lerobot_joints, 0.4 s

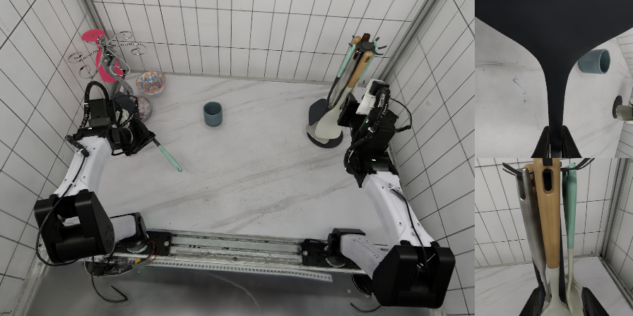R joints 1 58 41 13 5 5, 372 -311 302, 99 -7 -8, -8 -99 -7, 36. L joints 15 67 48 -38 29 -34, 299 298 149, 58 -35 -73, 41 -65 64, 10. Camera -190 8 867, 51 1 -86, 6 -100 3
{"right_j1.pos": 1.4, "right_j2.pos": 57.6, "right_j3.pos": 40.9, "right_j4.pos": 12.5, "right_j5.pos": 5.3, "right_j6.pos": 4.6, "right_grip.pos": 39, "left_j1.pos": 14.6, "left_j2.pos": 66.8, "left_j3.pos": 47.9, "left_j4.pos": -37.6, "left_j5.pos": 29.3, "left_j6.pos": -33.5, "left_grip.pos": 11}

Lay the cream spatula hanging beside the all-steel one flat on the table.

{"right_j1.pos": -0.7, "right_j2.pos": 60.2, "right_j3.pos": 42.2, "right_j4.pos": 18.3, "right_j5.pos": 0.6, "right_j6.pos": -1.2, "right_grip.pos": 39, "left_j1.pos": 27.5, "left_j2.pos": 78.4, "left_j3.pos": 57.6, "left_j4.pos": -60.2, "left_j5.pos": 27.5, "left_j6.pos": -1.9, "left_grip.pos": 0}
